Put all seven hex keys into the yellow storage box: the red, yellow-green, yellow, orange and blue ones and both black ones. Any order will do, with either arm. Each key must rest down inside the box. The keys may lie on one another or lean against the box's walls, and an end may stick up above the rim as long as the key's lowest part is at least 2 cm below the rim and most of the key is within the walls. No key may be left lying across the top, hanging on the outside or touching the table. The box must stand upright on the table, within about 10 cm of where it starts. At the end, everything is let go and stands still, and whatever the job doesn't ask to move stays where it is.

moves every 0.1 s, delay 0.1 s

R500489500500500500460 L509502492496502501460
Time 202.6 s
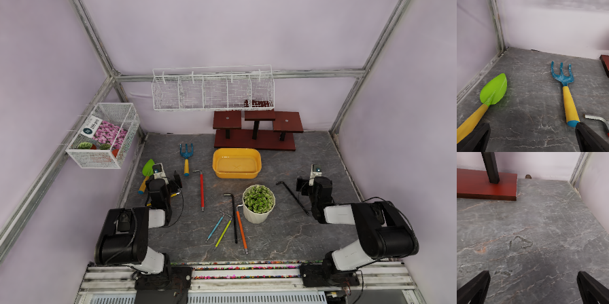C550 R595699376519546587598485486092 L427689379481530593598497521092

R500478500500500500460 L517504484492503502460
R496474498497498500471 L526505475488505503470
R492472499494496499492 L531504471486506504490
R490481497490494499500 L528509469484505505495
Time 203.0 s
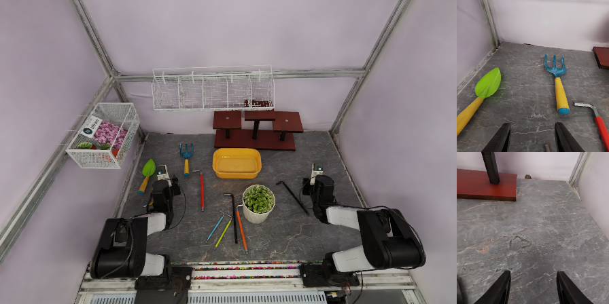C550 R595693376519548586598485487046 L435688373486536592599500515044

R486495493485492498500 L527516466481505505500
R485503490483491498500 L526521464479505506500
R484505489484491499500 L525521463479504506500
R484503489485490499500 L525518464480504505500
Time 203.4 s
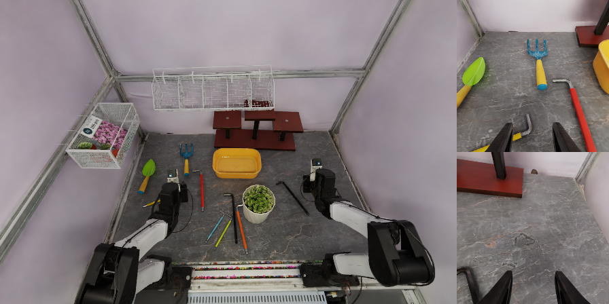C550 R592692374515559579598482495046 L446691364494549587600506504044

R484501490486490500500 L524513465481504505500
R484499491487489500500 L523507468483504504500
R483499492488489500500 L524504469485505504500
R483500491488488500500 L524505468485505503500
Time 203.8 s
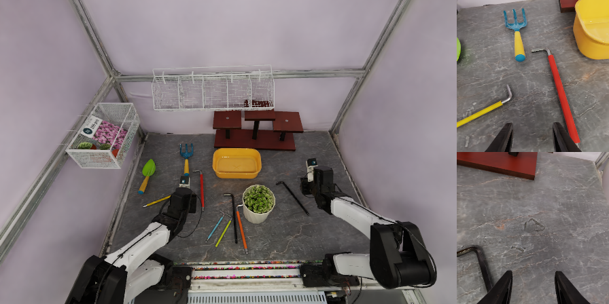C550 R589694370508570571598482506046 L456695353500564577599509492044

R482501491488488501500 L523506468486505503500
R483503491488488501500 L523505469486506503500
R482505491488488501500 L524503469487506502500
R482507491487488501500 L525501470488506502500
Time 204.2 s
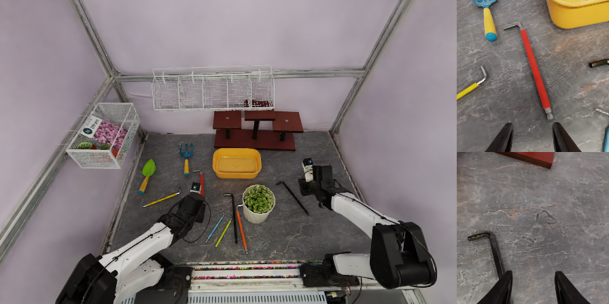C550 R585694368501578563597484518046 L466698343507575566597510479044

R482509490487487502500 L526503470488506502500
R482508491488487502500 L526505470487507502500
R483508490488487503500 L525505471488507501500
R483508491489487503500 L526505471488507500500
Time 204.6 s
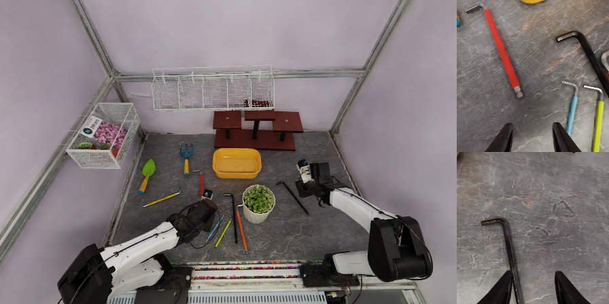C550 R582697365494585553595488530046 L476700333512583555594508466044

R483508492490488503500 L525505473489507499500
R485507493491489503500 L523504477490506498500
R486505494492490503500 L519502481492505498500
R488502495494492503500 L516499486494504498500
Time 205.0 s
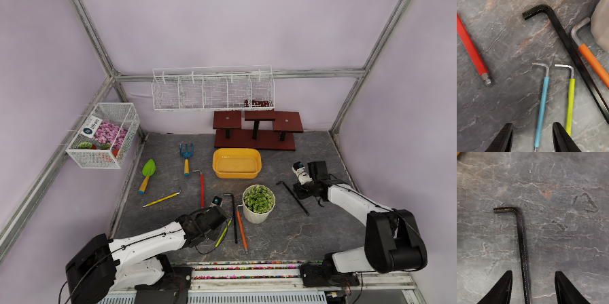C550 R579701363488589543592493539046 L483703325517588545590504457044

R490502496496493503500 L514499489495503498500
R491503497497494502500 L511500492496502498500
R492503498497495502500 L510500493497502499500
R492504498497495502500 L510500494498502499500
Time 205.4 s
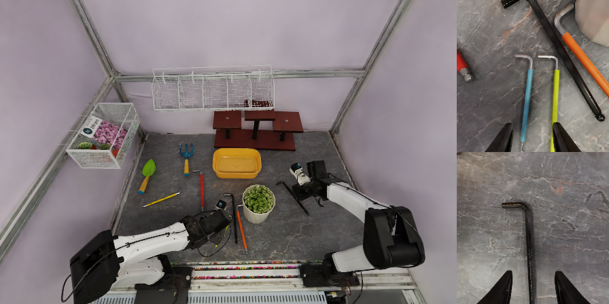C550 R578702362485590540590496543046 L486704322519589540589501454044

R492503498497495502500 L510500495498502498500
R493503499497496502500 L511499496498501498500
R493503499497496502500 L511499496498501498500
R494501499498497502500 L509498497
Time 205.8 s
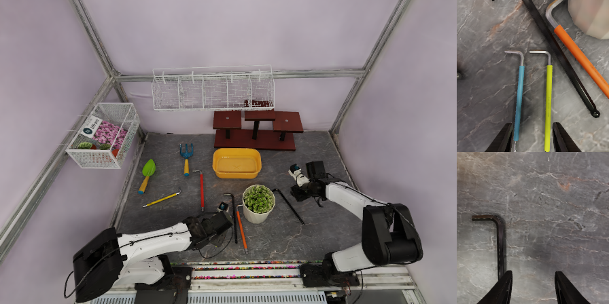C550 R577704361484591537589497545046 L488706320520591537588500452044

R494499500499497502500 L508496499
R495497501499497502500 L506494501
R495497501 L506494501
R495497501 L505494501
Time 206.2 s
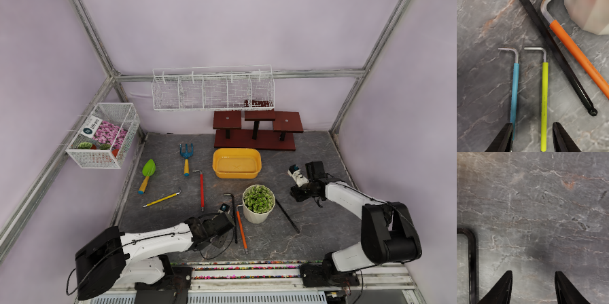C550 R577704361483591537588498547046 L488706319521591537587500451044

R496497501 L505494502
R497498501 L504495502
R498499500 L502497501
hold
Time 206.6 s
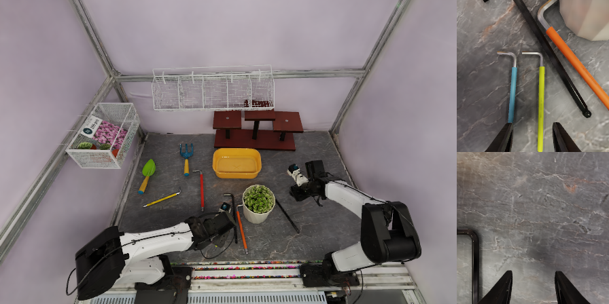C550 R576703361481591536588499548046 L490705320522590537588498452044

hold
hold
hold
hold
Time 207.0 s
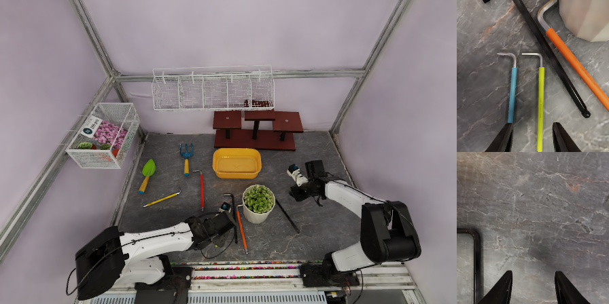C550 R576704361481591535588500548046 L490705320522590537588499452044

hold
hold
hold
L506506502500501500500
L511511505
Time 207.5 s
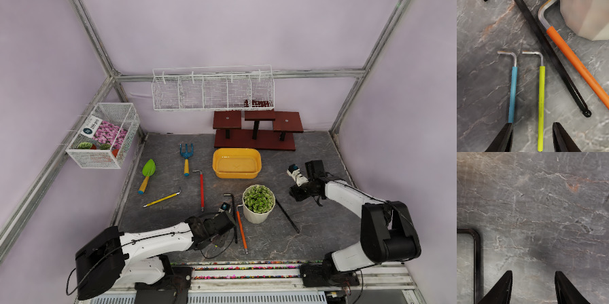C550 R576703361481591535588500548046 L489705319521591537588499452044

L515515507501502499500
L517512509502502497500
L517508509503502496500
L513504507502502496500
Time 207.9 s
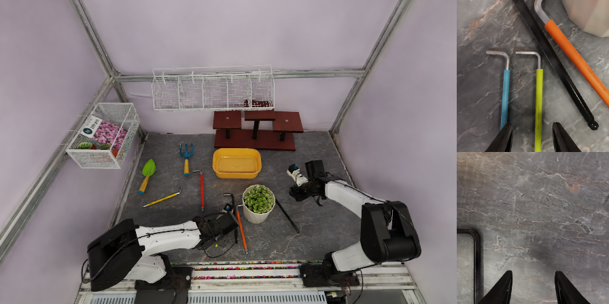C550 R576703361481591535588500548046 L492711321520591535587500452044

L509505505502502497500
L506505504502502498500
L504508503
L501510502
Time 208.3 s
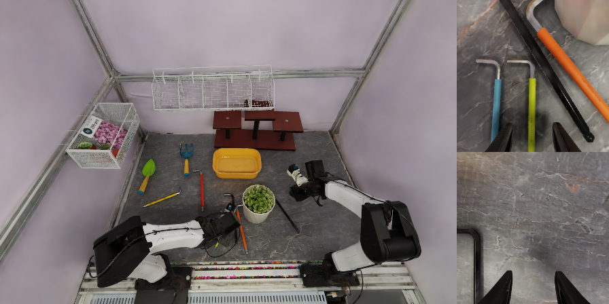C550 R576703361481591535588500548046 L495712322522591536587498451044

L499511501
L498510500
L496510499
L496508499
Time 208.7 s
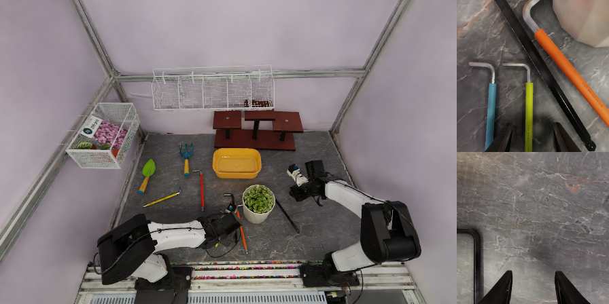C550 R576703361481591535588500548046 L496714322523590536587498451044

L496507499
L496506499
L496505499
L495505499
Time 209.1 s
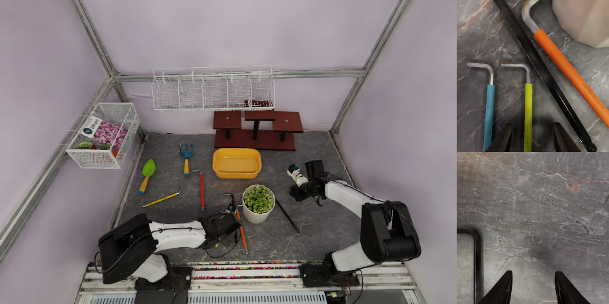C550 R576703361481591535588500548046 L496714322523590537587497451044

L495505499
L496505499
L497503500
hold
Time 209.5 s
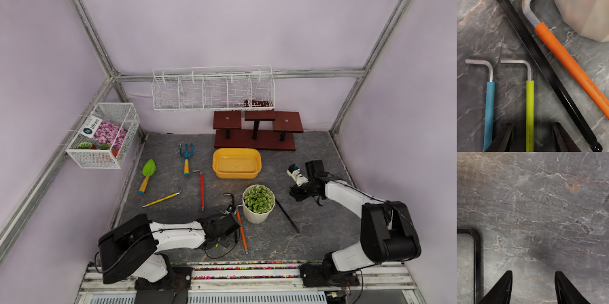C550 R576703361481591535588500548046 L495715322523590537586498450044

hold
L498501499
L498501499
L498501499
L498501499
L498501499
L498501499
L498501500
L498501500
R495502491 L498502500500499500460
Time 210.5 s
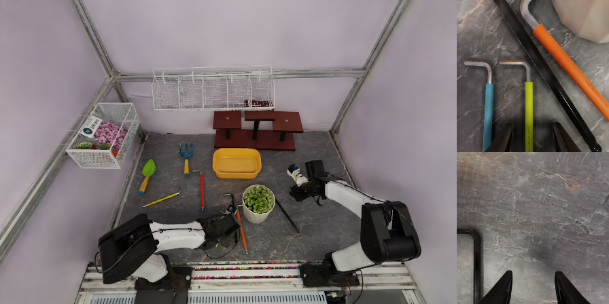C550 R576703361481591536588500548046 L495715322523590537586498449044

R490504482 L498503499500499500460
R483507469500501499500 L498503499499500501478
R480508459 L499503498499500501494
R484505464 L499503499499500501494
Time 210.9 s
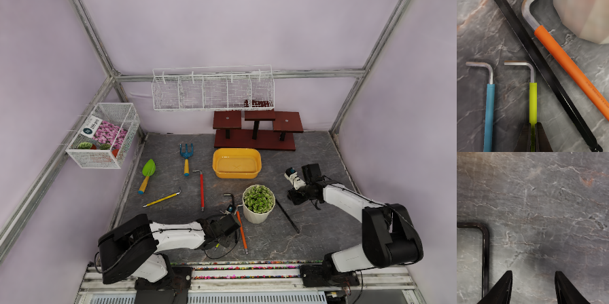C550 R571706354481592534586499550046 L495715322524590537586498450006

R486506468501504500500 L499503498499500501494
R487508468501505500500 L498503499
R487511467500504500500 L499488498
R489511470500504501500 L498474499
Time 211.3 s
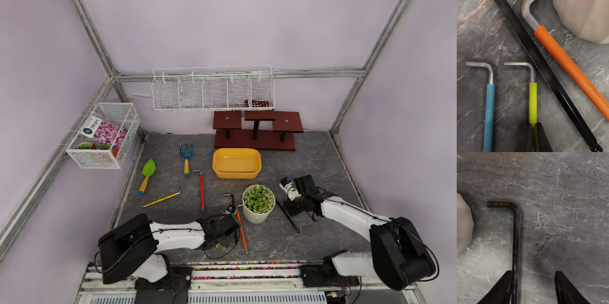C550 R565708344481592535586499551046 L495715322523590537586498450007

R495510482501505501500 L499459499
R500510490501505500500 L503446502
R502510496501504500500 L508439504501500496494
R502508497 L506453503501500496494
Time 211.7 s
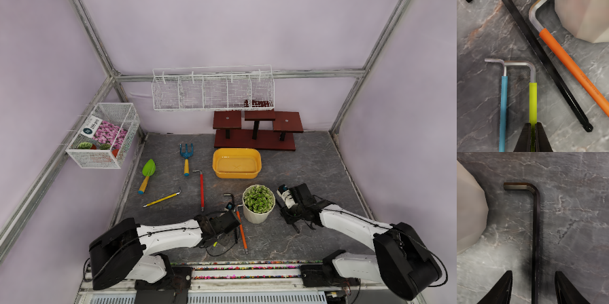C550 R563710340481591536588499548046 L494704322521591536586500450007

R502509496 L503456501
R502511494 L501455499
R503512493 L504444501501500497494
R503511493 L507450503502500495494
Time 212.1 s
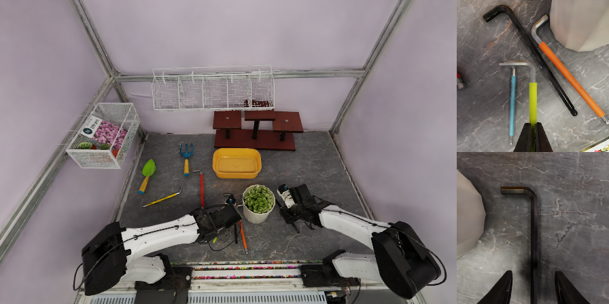C550 R563711341481591537588499548046 L494694322519592535586502450007

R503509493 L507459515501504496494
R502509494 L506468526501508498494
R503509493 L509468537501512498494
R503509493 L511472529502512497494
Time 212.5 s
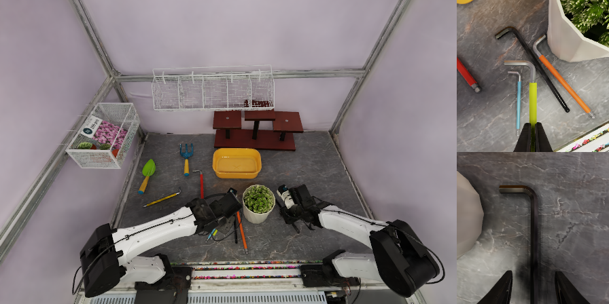C550 R562712341481591537588499548046 L494686329519592534585501448007

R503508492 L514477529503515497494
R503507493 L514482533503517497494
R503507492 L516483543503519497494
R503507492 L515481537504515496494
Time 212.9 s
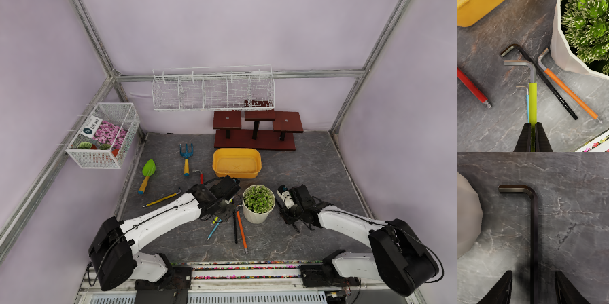C550 R563712341481591537588499548046 L494685338520593529579502439007

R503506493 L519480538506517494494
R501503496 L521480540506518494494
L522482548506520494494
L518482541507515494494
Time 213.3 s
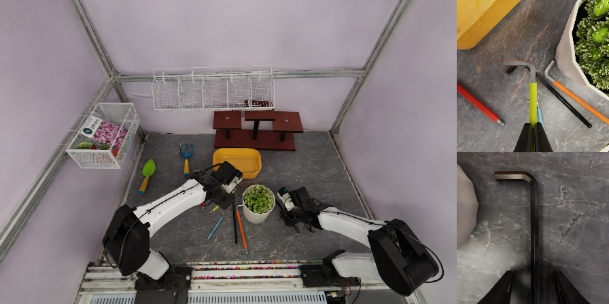C550 R563714339482592536588499547046 L496685349523594526570503429007

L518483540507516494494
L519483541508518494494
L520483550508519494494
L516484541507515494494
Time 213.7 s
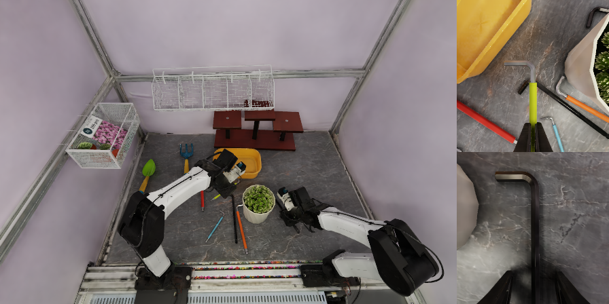C550 R563714339482592536588499547046 L498687361526594523560503420007

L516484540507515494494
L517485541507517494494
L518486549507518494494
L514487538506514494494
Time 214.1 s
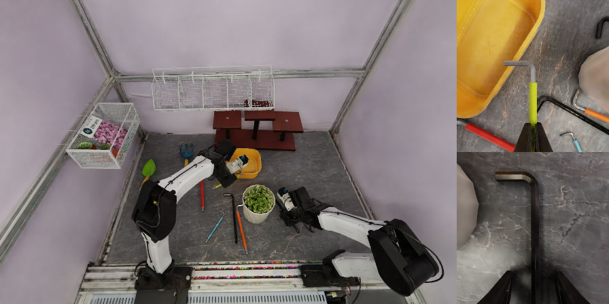C550 R563714339482592536588499547046 L500688374530593522550504414007

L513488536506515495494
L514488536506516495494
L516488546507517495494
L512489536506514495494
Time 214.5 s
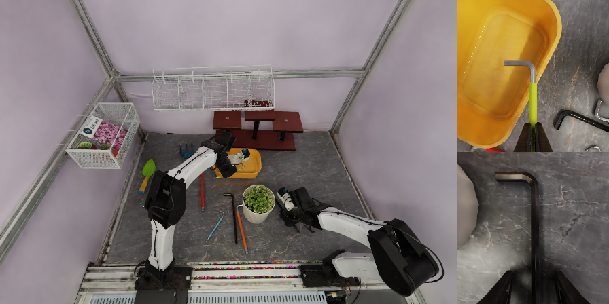C550 R563714339482592536588499547046 L503690386533592520539506408007

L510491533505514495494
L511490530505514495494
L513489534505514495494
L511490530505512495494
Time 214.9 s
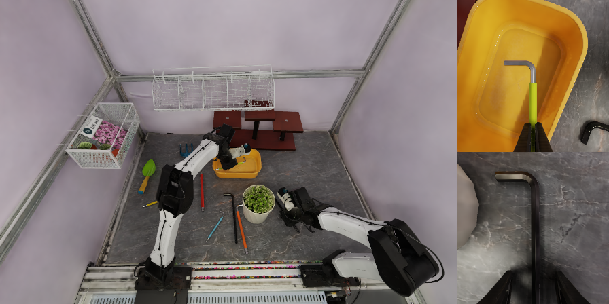C550 R563714339482592536588499547046 L504692397535592519529508405007

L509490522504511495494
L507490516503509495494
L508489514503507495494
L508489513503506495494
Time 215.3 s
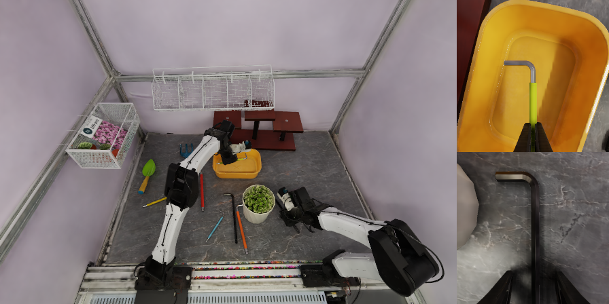C550 R563714339482592536588499547046 L505694403537591517522509403007

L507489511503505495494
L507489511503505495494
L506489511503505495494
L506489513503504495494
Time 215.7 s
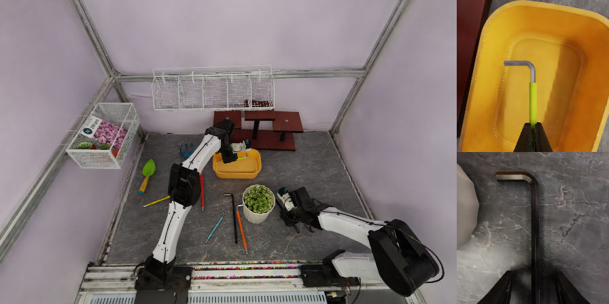C550 R563714339482592536588499547046 L506696405537591516519510402007

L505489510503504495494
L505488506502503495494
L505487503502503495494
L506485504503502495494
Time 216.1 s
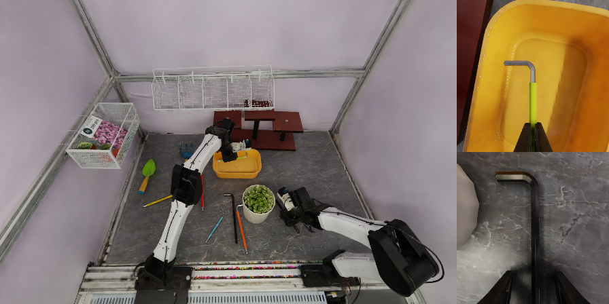C550 R563714339482592536588499547046 L506697406537592515518509402007

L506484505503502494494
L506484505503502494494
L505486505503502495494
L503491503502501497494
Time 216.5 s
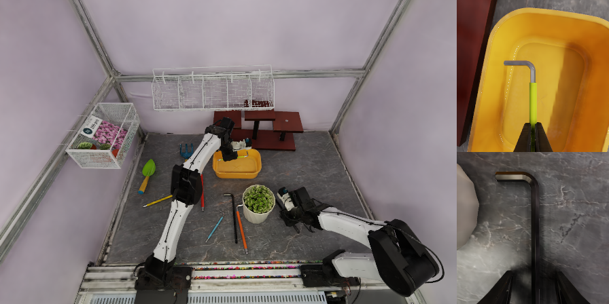C550 R563714339482592536588499547046 L507694408540590517517511402007

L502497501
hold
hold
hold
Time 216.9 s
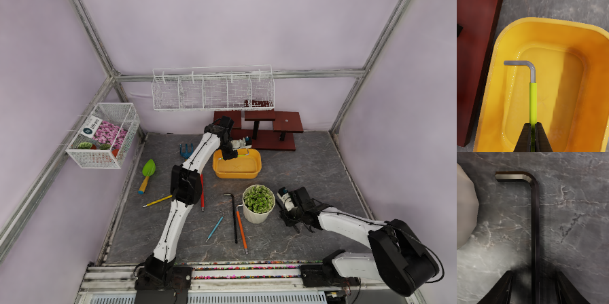C550 R563714339482592536588499547046 L507693408542589517517511402007

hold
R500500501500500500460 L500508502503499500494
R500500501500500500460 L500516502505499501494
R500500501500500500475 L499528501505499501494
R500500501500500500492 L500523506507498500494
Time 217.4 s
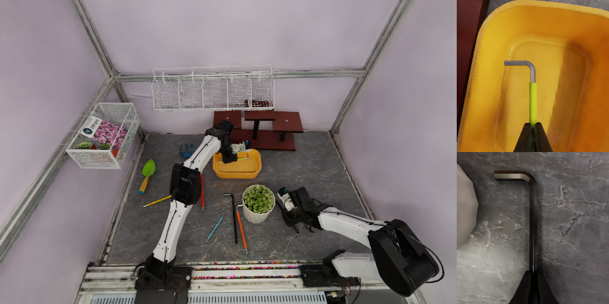C550 R563714339482592536588499547008 L506704405540591512516506402007

R500500501500500500493 L502507512510498498494
R500500501500500500492 L504501514511499498494
L503502513510499498494
R500491501 L502504510509499499494
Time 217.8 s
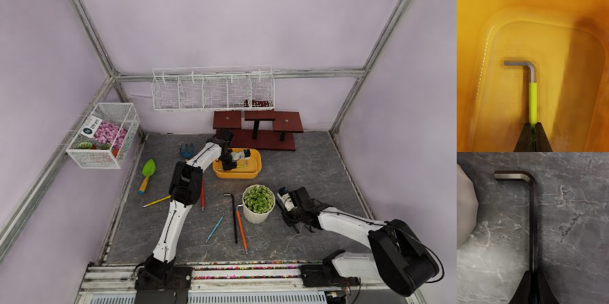C550 R563714339482592536588499547008 L507714406541590515516509402007

R500482501 L501506507507499499494
R500468501 L500504505505498500516
R499455503 L498503502503498501516
R499461503 L497504500501498502513
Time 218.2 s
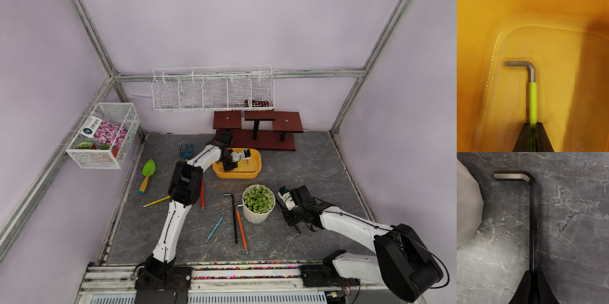C550 R563707339482592536588499547008 L508714409544587521517515403020

R500460500 L495489496499498503500
R501460496 L495473495499498503500
R501451498 L495451495499498503500
R500444501 L496429498501499503500
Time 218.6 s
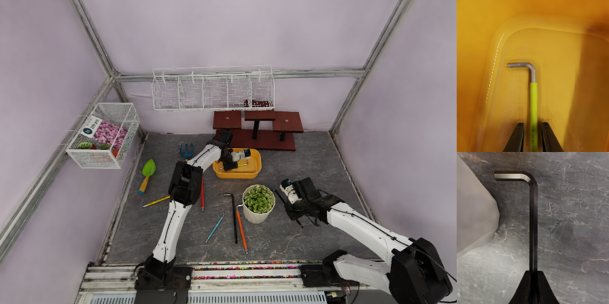C550 R563694340482591536588499547008 L508711408543588519517513402021

R501458510500497500492 L493431486500495503500
R503474518499495499492 L488446469497491503500
R504487524498494499492 L483469455492489505500
R500494529498492500492 L483482452491486504522
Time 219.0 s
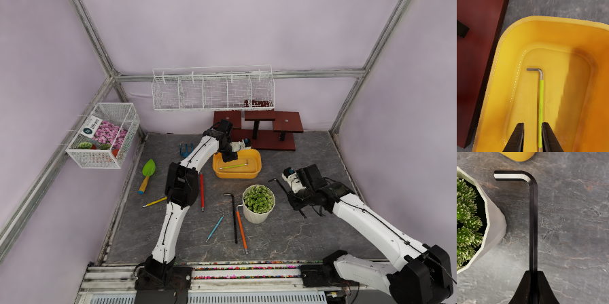C550 R564683345482591536587498548008 L505694404542588521521513403021

R495493532500491501492 L487489454494485503522
R491491534502490502492 L487494453495484503511
R492491527502492503492 L491491469499487502500
R490492528503491503492 L492489474501486501500
